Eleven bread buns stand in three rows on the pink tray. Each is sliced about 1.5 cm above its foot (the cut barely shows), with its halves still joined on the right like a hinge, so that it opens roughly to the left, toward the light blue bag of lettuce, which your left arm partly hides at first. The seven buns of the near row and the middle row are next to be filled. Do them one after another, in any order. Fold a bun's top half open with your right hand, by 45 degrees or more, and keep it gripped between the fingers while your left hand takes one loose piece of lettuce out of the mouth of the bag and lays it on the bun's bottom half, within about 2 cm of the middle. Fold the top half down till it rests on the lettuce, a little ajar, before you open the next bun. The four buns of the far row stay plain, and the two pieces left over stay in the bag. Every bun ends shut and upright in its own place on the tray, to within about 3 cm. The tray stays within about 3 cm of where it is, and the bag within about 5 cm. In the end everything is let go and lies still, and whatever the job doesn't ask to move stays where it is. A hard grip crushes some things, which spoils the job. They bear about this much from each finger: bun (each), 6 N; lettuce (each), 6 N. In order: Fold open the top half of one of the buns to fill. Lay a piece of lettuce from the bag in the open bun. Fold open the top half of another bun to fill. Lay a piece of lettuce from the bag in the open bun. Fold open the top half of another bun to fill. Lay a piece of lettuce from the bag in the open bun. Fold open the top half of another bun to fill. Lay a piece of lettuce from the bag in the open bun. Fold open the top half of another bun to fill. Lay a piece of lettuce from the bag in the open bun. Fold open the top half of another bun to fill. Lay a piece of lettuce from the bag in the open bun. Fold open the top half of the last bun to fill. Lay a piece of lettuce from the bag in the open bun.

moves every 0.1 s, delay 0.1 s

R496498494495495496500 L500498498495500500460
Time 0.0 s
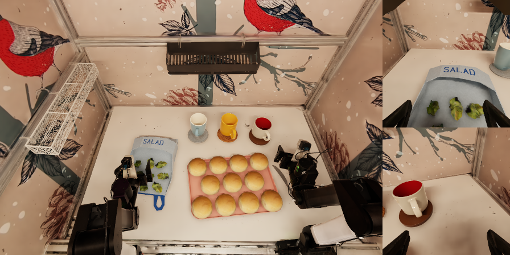C553 R608696371518525595598507480094 L443694356502522598600497499092

R493497488490490493500 L500495496489499500460
R488493482487485489500 L500491494485499500474
R487496479484483487500 L500493493482499500494
R485506478479482486500 L500508489476499499500
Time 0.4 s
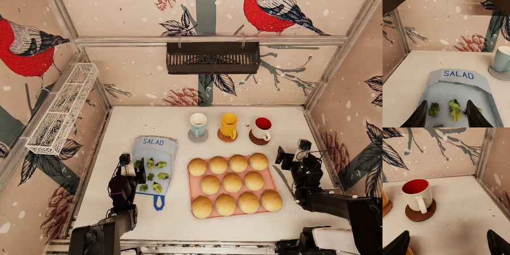C553 R606692368511528595599500488094 L443687356501524597600497499049

R485511477477482486500 L501519486472499499500
R485511476476482486500 L501522483471499499500
R485510474476482485500 L502520481473499499500
R485509473477482485500 L501521479474499500500
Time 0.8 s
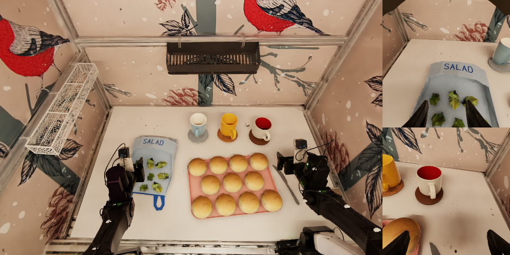C553 R601690362500543590599486506094 L443687354501542591600496501048

R485508471478482485500 L501521479475499500500
R485509470478481486500 L501520480476499500500
R484508470479481486500 L501518482478499500500
R484507470480481486500 L501517483478499501500
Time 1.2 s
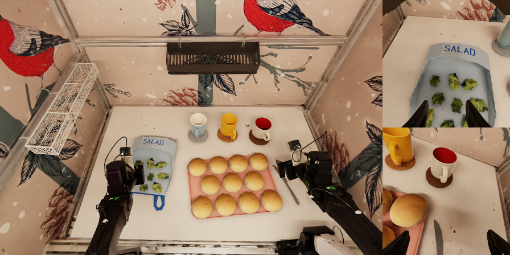C553 R598691355494560580594476525094 L444691350501561580600495503048

R484506469480481486500 L500518484478499501500
R486506469481481486500 L500519484478499501500
R487505470481481487500 L500518484479499500500
R488509470481482486500 L500517484479499500500
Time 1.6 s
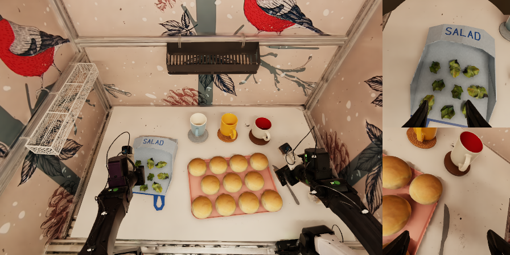C553 R593691348489574566584471546094 L444695347500574567600495505048

R488510469481482486500 L500516484479499500500
R489511470481482486500 L500515484479499500500
R492510471482483485500 L501515484479499500500
R493510472482483485500 L501515483479499500500
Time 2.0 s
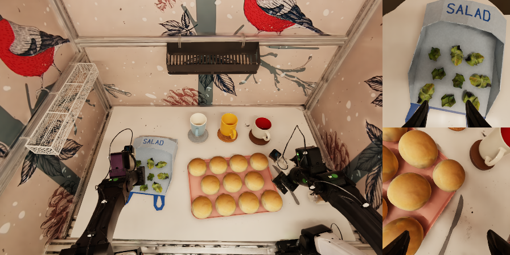C553 R587694340487586549569472567094 L444699344500585552600496506048

R494510472482483485500 L501515483479499500500
R495510472483484485500 L500514482479499500500
R495510473483484485500 L500513482479498500500
R496510473483484485500 L500512482479498500500
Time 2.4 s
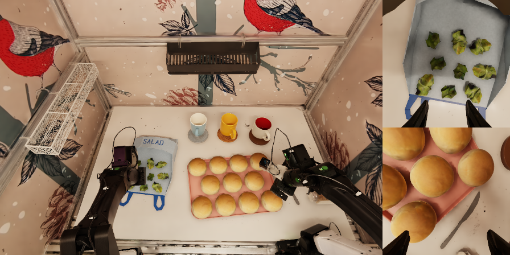C553 R583698333491594532552477582094 L444703342501593536600497507048

R497508476485486486500 L501510483480498500500
R500505480488489489500 L500508484483498500500
R501503482489490490500 L500506484484499500500
R502502485490491491500 L500505485485499501500
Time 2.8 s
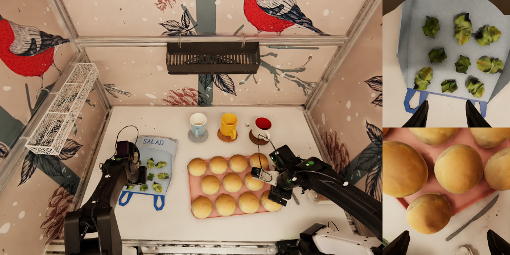C553 R580701327498598517537485591094 L444706340501598522600497508048

R500501486490490491500 L500504486486499501500
R501501487491491492500 L500504486487499501500
R502501487490490491500 L500503486486498500500
R502501487489489490500 L500503486484498500500
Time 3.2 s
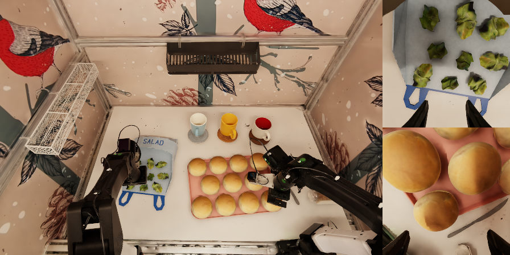C553 R579702325503599510528490595094 L444708339501599513600498508048

R502501486488489489500 L500503486484498500500
R504499488491492492500 L501502485486498500500
R506497490494495494500 L501501485489499501500
R507496492496497496500 L501500486492499501500
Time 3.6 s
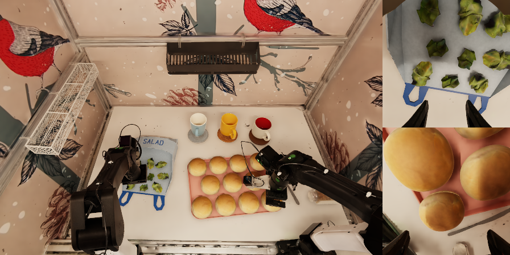C553 R578704323509600502519496598094 L444709339501600504600499509048

R506496493496498496500 L500500488493499501500
R505496494497498497500 L500500489494499501500
R505497494497498497500 L500500489494499501500
R505498495497499497500 L500499491495499501500
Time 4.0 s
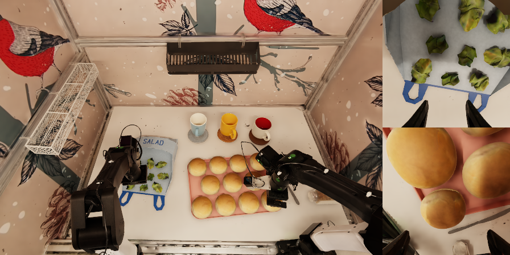C553 R578703322510599501518497598094 L444709338501600502600499510048

R503499496498499498500 L500499494496499500500
R502499498 L500500496
L500500498
hold
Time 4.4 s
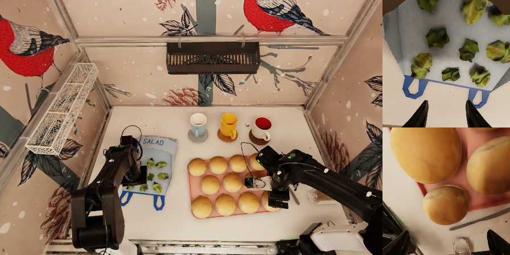C553 R579702321512599499517499599094 L444709336500600498599500510048

hold
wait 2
R500503501 L501503502
R502506501 L502505503
R502507501 L502506503501499500500
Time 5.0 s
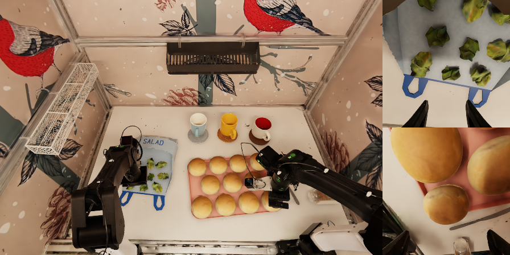C553 R579702321512599499517499599094 L444709336500600497599500511048

R503510500500501500500 L503508505
R504512499 L504509505502498500500
R504512499 L503510503
R504513500500502500500 L503511502
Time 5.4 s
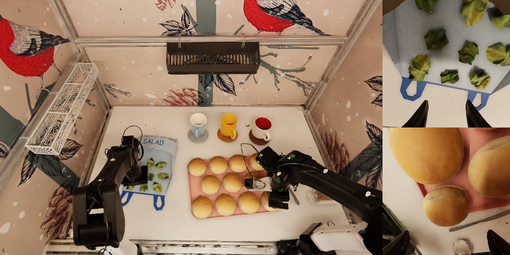C553 R580704321512599499516499599094 L445710337500600498599500512048

R504513500 L502513500
R504513500 L503513499500499500500
R503513500 L502513499
R502514500500502500500 L502513499500498500500
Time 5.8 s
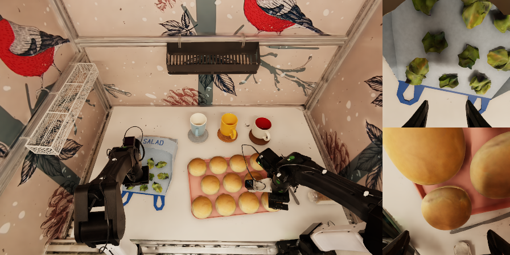C553 R580706321512599499517499599094 L445712338500600498599500513048

R502513500 L501512499
R502514500 L502513498
R502514500501503500500 L502513498500498500500
R503513500500503500500 L502513498
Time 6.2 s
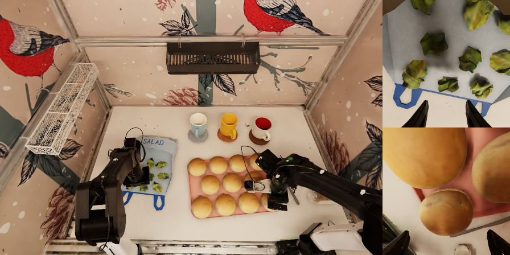C553 R580709321512599499517499599094 L445715338500600498599500515048

R503513500500503500500 L501513498
R502514501500503500500 L501513499
R502513499500503500500 L501512498
R502514499500503500500 L501513498
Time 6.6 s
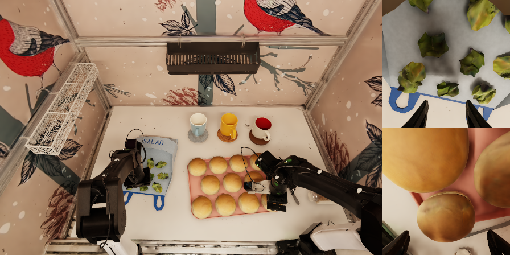C553 R581711321513599499517499598094 L446717338500600498599500516048

R502513500501504500500 L501513498
R502513500501504500500 L501512498
R502513500501504500500 L501511498
R502514500500503500500 L501509498
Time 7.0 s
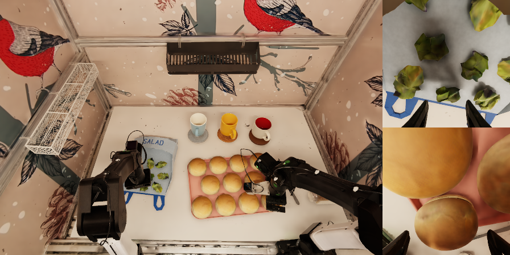C553 R581714321513599499518499598094 L446720338500600498599500516048

R502513499500503500500 L501508497
R502514499500503500500 L501508497
R502514499500503500500 L501508496
R502513499500503500500 L501508497
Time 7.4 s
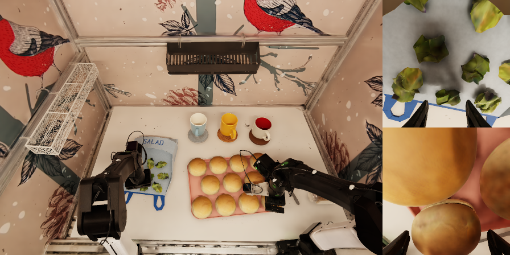C553 R580716321513599499518499598094 L445721338500600498599500516048

R502510499500503500500 L501509496
R502507499501503501500 L501509496
R502506499501503501500 L501509496
R503506498 L501509497
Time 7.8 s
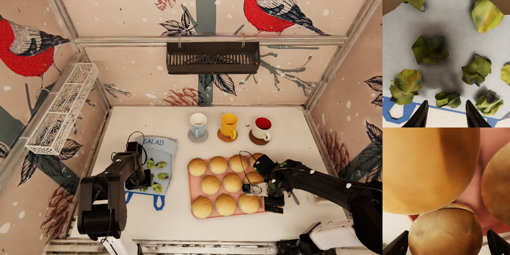C553 R580718321513599499518499598094 L445722338500600498599500516048

R502505498 L501509497
R502503499 L501509496
L501509496
L501509496
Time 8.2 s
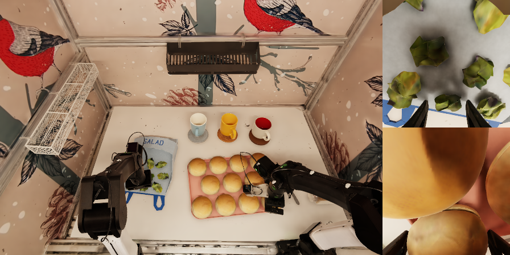C553 R581719321513599499520499598094 L445723338500600498599500516048

L501510496
L501510496
L501510496
L501511496
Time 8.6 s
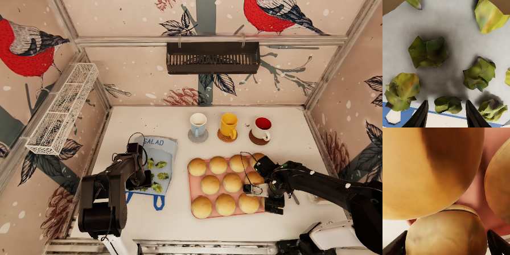C553 R581719321512599499521498598094 L445723338500600498599500516048

L500500500
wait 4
L501501498
R501500498499500499500 L501502496500499500500
R501500498499500499475 L501502496
R501500498499500500475 L501502496
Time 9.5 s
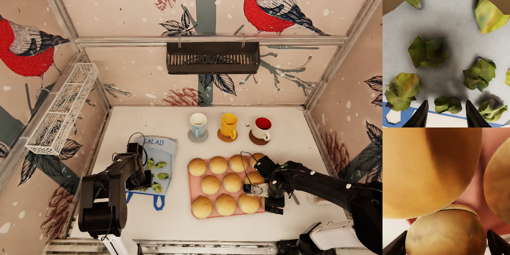C553 R581719321512599499521498598088 L445723338500600498599500516048

R500500498499500500486 L501502496
R500499499 L501502496
R500498499 L501502496
R501496499 L501502496
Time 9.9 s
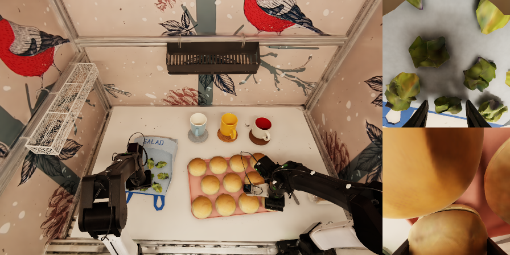C553 R581719321512599499521498598070 L445723338500600498599500517048

R498493498498498503500 L501502496
R495491497497496506500 L501502496
R494489498497495513500 L501502496
R492488499498494518500 L501502496
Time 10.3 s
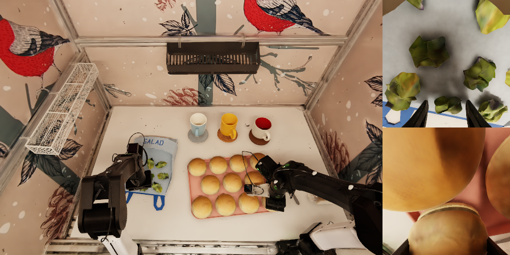C553 R581718320510599498521500598070 L445723338500600499599500517048

R493488500498494522500 L501502496
R494490497498494524500 L501502496
R495492496497493526500 L501502496
R494492496498492527500 L501502496
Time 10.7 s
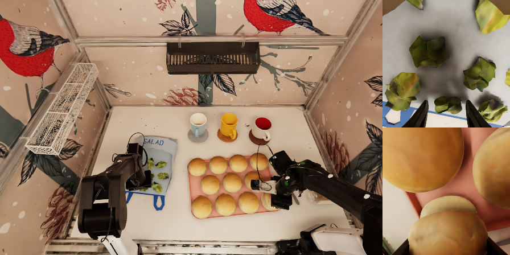C553 R583715321491600498522504597070 L445723338500600499599500517048

R492491496499492528500 L501502496
R491491496500491528500 L501502496
R492491496500492528500 L501502496498500499480
R492490497501492529500 L501502496498500499480
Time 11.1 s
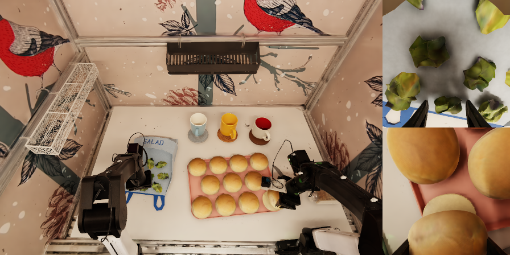C553 R585713321468595497520510597070 L445723338499600499599501517043

R492491497501492529500 L502502496499500499490
R492492497501492529500 L502502497
R493492497501494529500 L502502497
R494492498501495529500 L502502497
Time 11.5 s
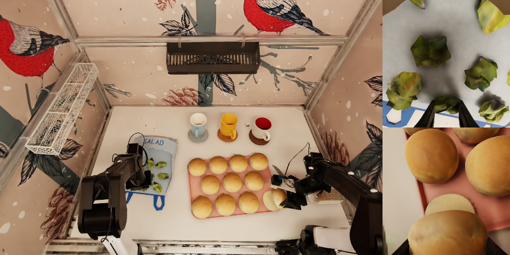C553 R587712321447585496517515597070 L445723338499600499598501517029

R496492500500497526500 L502499497
R497493501500498523500 L502495497
R497493501500498518500 L502483497499501499500
R496494501500499514500 L502471497499502499500
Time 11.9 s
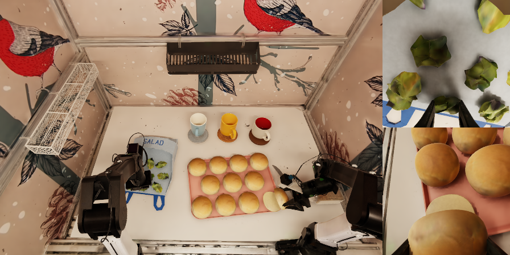C553 R588713321430571495514521597070 L445723338499600499598501517029

R495494501501498510500 L503458499503507498500
R495494501501499507500 L505447506508513497500
R495494501500499506500 L517451505510517497500
R495494501500500506500 L528459502509519496500
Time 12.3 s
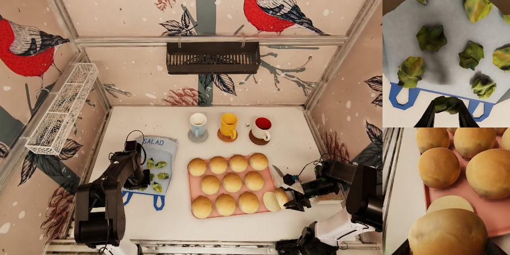C553 R588713321426567494511520597070 L446714336500600500599500512029

R495494501500500505500 L538471498508520496500
R495494501499500505500 L542477497508519496500
R496494501499500505500 L543481497509518496500
R497495501499500504500 L543485496509518496500
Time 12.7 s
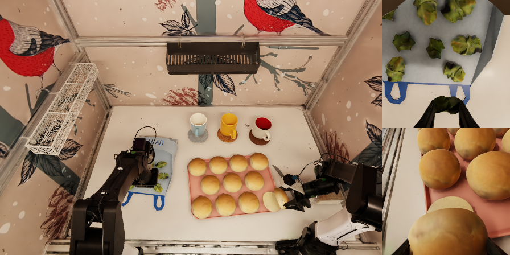C553 R588713321425566494510520597070 L458706335504600507600496493029

R497496500 L543487497509517496500
R498498500 L543487500510517495500
L544487502511517495500
L545488503512516494500
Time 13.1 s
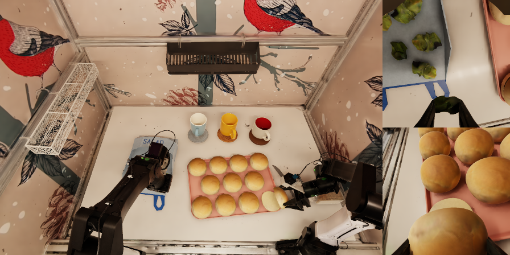C553 R587712321423563494510521597070 L472705331508599510596495474029

L546488503513516494500
L546488503513516494500
L547488504513516494500
L547488506513515493500
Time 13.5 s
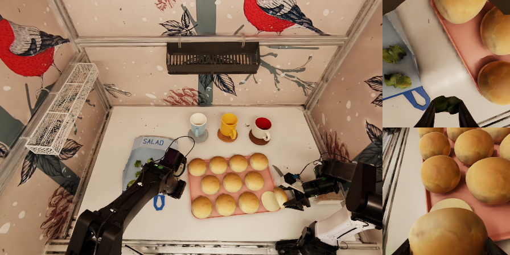C553 R587711321423563494510521597070 L486704328514598514589494455029

L547488506513515493500
L547489506512515493500
L548490505512515494500
L549491505512515494500
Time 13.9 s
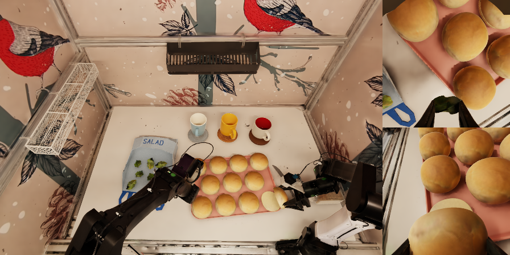C553 R587711321423563494510521597070 L500703326521596519580494440029

L550492506512516494500
L550490508513516494500
L552488510514516493500
L554485511514517492500
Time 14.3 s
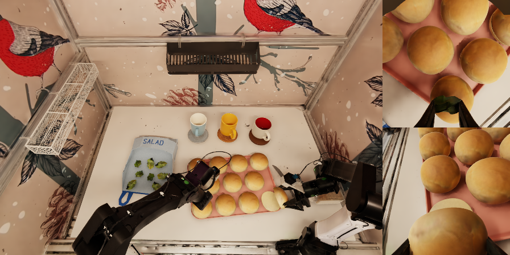C553 R587711321423563494510521597070 L512705322527594519569495428029

L556483512515517492500
L557483512515517491500
L558483510515518491500
L558483509514518491500
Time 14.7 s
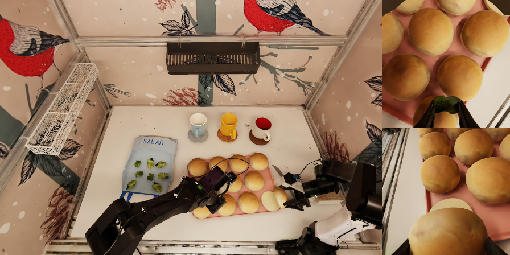C553 R587711321423563494510521597070 L526706320534592520555498417029

L559483509514518491500
L559483509514518491500
L559483508514518491500
L559483507514518491500
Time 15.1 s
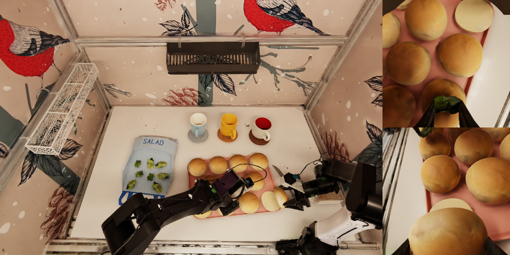C553 R587711321423563494510521597070 L540706319541589521540503408029

L556483507514519490500
L553484507513519490500
L548484508513519490500
L545484507512519490500
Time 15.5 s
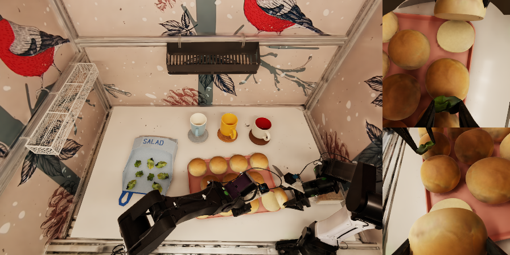C553 R587712321423563494510521597070 L553707318547586520524510403029

L536483506510515491500
L533484507510516490500
L532484507510516490500
L531485508509514491500
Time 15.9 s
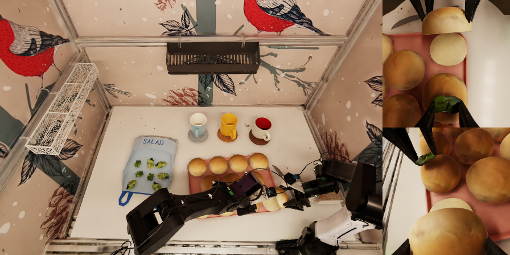C553 R587712321423563494510521597070 L559707318552584518511515402029

L529485509509514491500
L528484509509514490500
L527485509509515490500
L527486509508512491500
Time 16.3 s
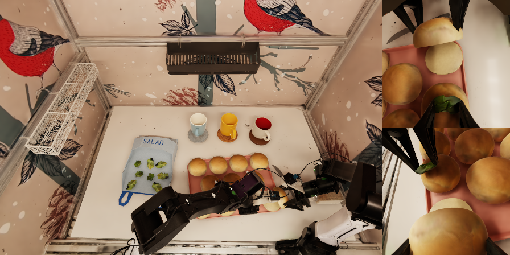C553 R587712321423563494510521597070 L563708318556582516500519402029

L527485510507508492500
L524484511506505492500
L520484510505504492500
L517484508504503493500
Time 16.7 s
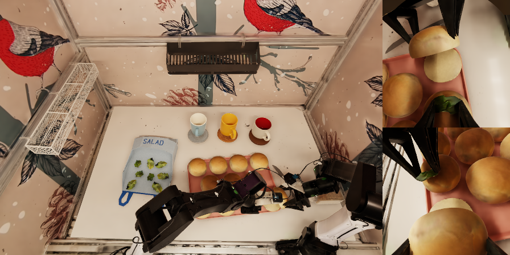C553 R587712321423563494510521597070 L566709318558580514494521402029

L517484508504503493500
L516484508504503493500
L516484508504503493500
L513486507503502494500
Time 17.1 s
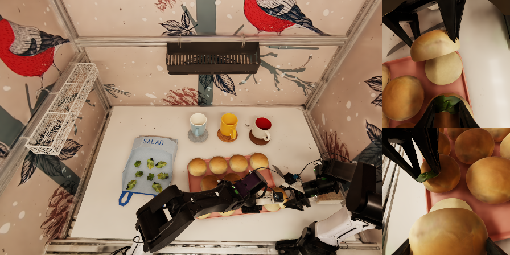C553 R587712321423563494510521597070 L568708319559579514493522403029

L509491505502501496500
L504497503
hold
L499501501
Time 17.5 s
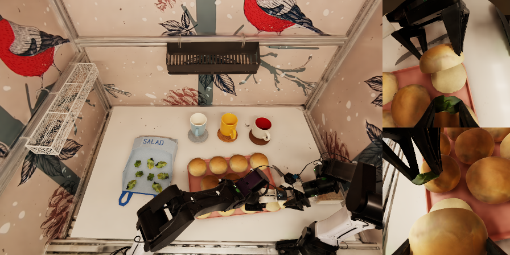C553 R587712321423563494510521597070 L571705320563576515493525403029

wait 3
L505506503
L511512505
L516517507
L517519506
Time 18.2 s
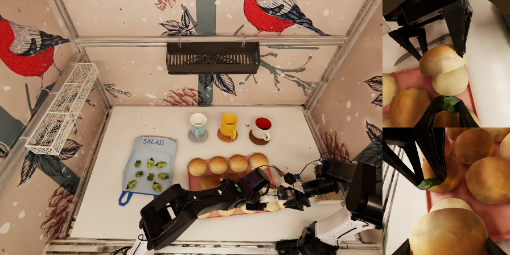C553 R587712321423563494510521597070 L573707321563576515493525403029

L517518505
L518516504
L517513503
L514510502
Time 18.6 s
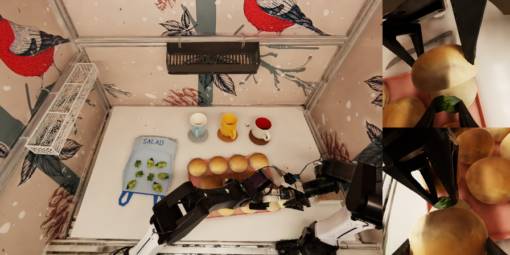C553 R587712321423563494510521597070 L578714323562577515492524403029

L509504500
L506501499
L504499499500498499520
L503499498500498500520
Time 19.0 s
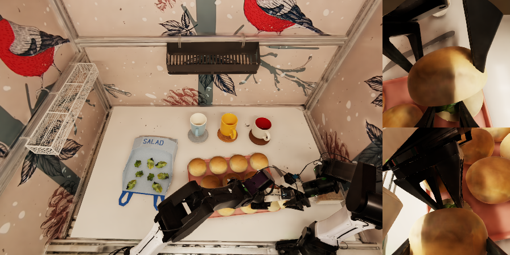C553 R587712321423563494510521597070 L580716324563576515493525403033

L503500498500499500511
L502500498
L502501498
L501502498
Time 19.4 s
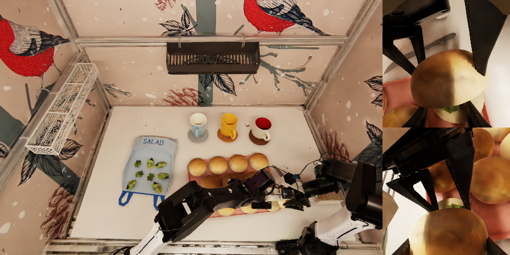C553 R587712321423563494510521597070 L580716325563576515493525403048

L498499498
L495497498
L489491497
L484485495
R501502500499502497500 L474478493499500502500
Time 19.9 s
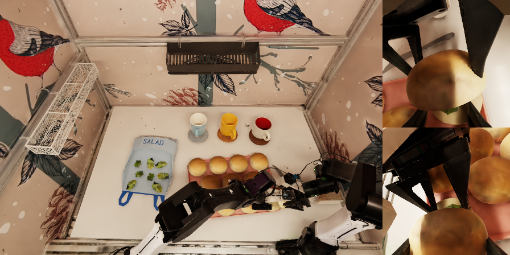C553 R587712321423563494510521597070 L580717324562577515493524403048

R503504501497504493500 L470466492500500502500
R503505501498504487500 L466458494500501502500
R502505501499503481500 L464458495500502503500
R500505501501502477500 L457469501500502506500
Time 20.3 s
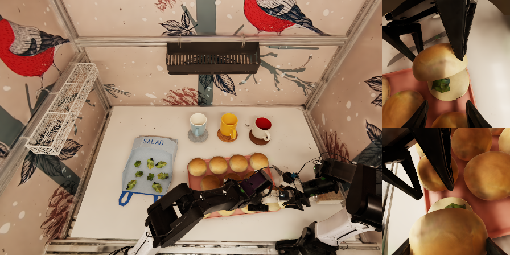C553 R587712321427568494514523596070 L574709321561578515493524403048

R500506501501503474500 L449482505499502508500
R501507502501504473500 L444492505498503509500
R503508503501505473500 L443496504497503510500
R504508504502506473500 L445495503497504509500
